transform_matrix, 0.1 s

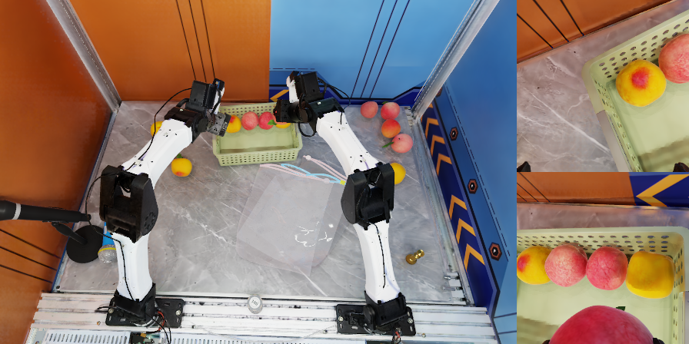R 581 -63 164, 59 38 -71, 24 -92 -29, 54. L 548 165 174, 69 -1 -72, -26 -93 -24, 81. Camera -99 -11 933, 51 3 -86, 3 -100 -1
right matrix: 0.771 0.242 0.589 0.581 -0.001 -0.925 0.381 -0.063 0.637 -0.294 -0.713 0.164; gripper: 0.054
left matrix: 0.671 -0.264 0.693 0.548 -0.356 -0.934 -0.012 0.165 0.651 -0.239 -0.721 0.174; gripper: 0.081

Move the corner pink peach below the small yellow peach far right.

right matrix: 0.736 0.201 0.647 0.590 -0.014 -0.950 0.312 -0.105 0.677 -0.239 -0.696 0.185; gripper: 0.050
left matrix: 0.657 -0.322 0.682 0.558 -0.469 -0.883 0.035 0.140 0.591 -0.343 -0.730 0.165; gripper: 0.082
